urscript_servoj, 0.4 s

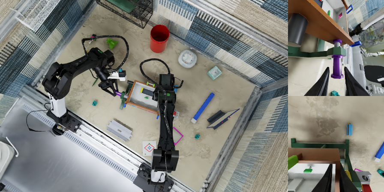R joints 28 114 101 -64 3 14, 385 -110 129, 21 6 -98, 23 -97 -1, 17. L joints -9 116 78 -78 58 63, 272 120 109, -36 -80 -48, -66 -15 74, 35. Camera 163 -126 1189, 16 9 -98, 53 -85 0
servoj([0.4913, 1.9861, 1.7584, -1.1244, 0.0575, 0.2482]) # right
rq_move(208) # right
servoj([-0.1519, 2.0201, 1.3639, -1.3567, 1.0101, 1.0987]) # left
rq_move(155) # left

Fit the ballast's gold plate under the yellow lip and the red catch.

servoj([0.4868, 1.9617, 1.8310, -1.2196, 0.0492, 0.2384]) # right
rq_move(211) # right
servoj([-0.0854, 2.0269, 1.4354, -1.4835, 0.9526, 1.1538]) # left
rq_move(59) # left
